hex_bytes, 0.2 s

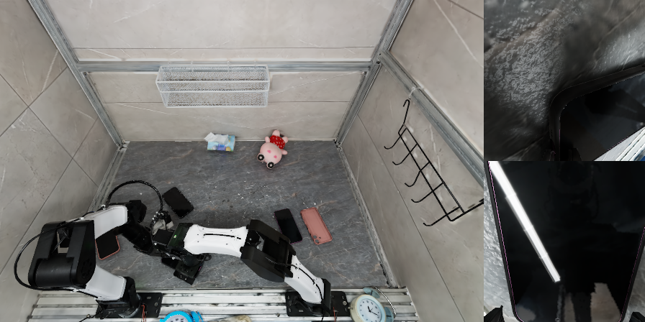R -159 861 229, 0 100 -3, 40 3 92, 81. L -290 869 275, 49 84 -23, 77 -54 -33, 12. Camera 888, 0 77 64, 100 0 0

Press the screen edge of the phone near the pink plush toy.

7FF7FC7F97F57FD802206800805802800800800DBB
